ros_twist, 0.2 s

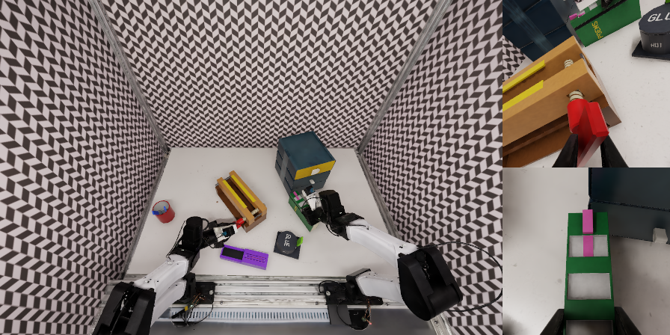R 307 -172 83, 59 32 -74, 48 -88 0, 40. L 222 142 91, 52 -77 -38, -82 -34 -45, 18. Camera -112 61 901, 62 1 -78, 1 -100 -1

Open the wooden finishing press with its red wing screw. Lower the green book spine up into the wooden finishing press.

right_twist: {linear: {x: 0.001, y: 0.002, z: 0.002}, angular: {x: 0.00, y: 0.01, z: -0.01}}
right_gripper: {position: 0.020}
left_twist: {linear: {x: -0.002, y: -0.001, z: -0.001}, angular: {x: -0.64, y: 0.94, z: 0.47}}
left_gripper: {position: 0.018}
